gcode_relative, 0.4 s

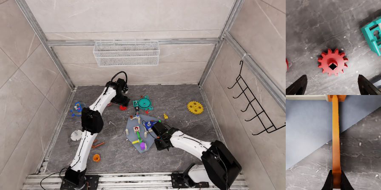R 197 -167 28, 18 5 -98, 29 -96 1, 12. L 503 108 55, 16 -7 -99, -37 -93 0, 82. Camera -104 -50 896, 64 0 -77, -2 -100 -1

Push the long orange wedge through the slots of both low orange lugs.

T1 G91 G1 X9.0 Y2.7 Z1.9 A0.0 B0.0 C0.0 S0.0
T2 G91 G1 X0.0 Y0.0 Z0.0 A0.0 B0.0 C0.0 S82.9
